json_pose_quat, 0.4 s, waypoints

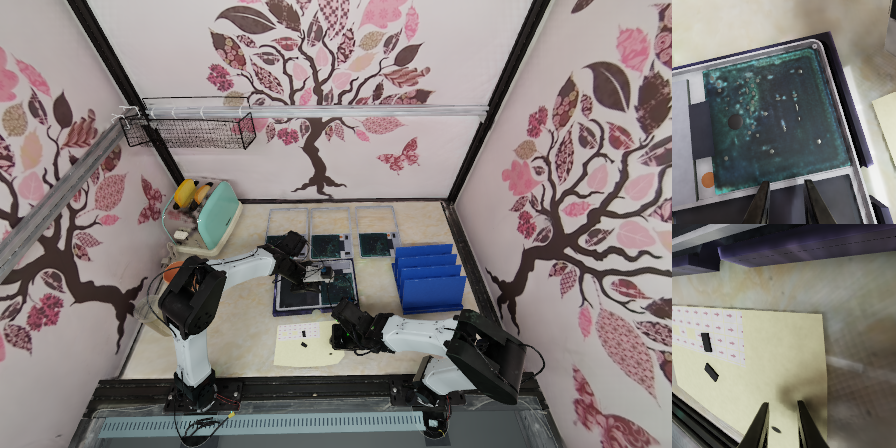R 135 -54 20, 14 49 -86, 8 -87 -48, 19. L 302 0 48, -3 -58 -81, -99 15 -7, 23. Camera -127 -62 892, 64 0 -77, -2 -100 -1
{"right": {"position": [0.135, -0.054, 0.020], "rotation": [0.253, -0.964, -0.019, -0.077], "gripper": 0.019}, "left": {"position": [0.302, 0.000, 0.048], "rotation": [0.209, 0.612, -0.730, 0.223], "gripper": 0.023}}

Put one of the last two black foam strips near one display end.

{"right": {"position": [0.139, -0.048, 0.017], "rotation": [0.264, -0.960, -0.020, -0.085], "gripper": 0.018}, "left": {"position": [0.224, 0.014, 0.072], "rotation": [0.270, 0.535, -0.772, 0.210], "gripper": 0.022}}
